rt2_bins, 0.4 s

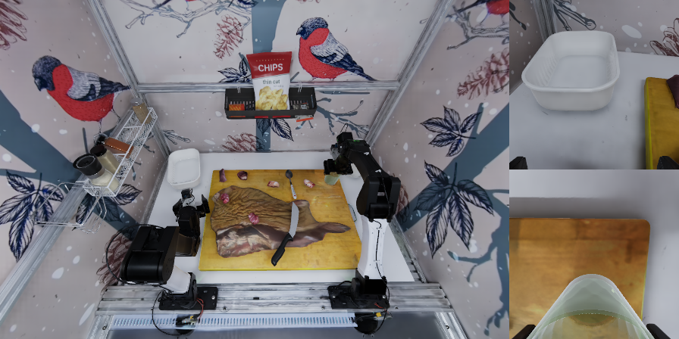R 512 -322 87, 25 0 -97, 0 -100 0, 71. L 357 340 106, 94 25 -24, 25 -97 -3, 85. Camera -126 62 876, 65 0 -76, -1 -100 -1

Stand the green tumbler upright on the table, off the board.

0 128 128 127 128 128 128 59 128 128 128 128 128 128 0
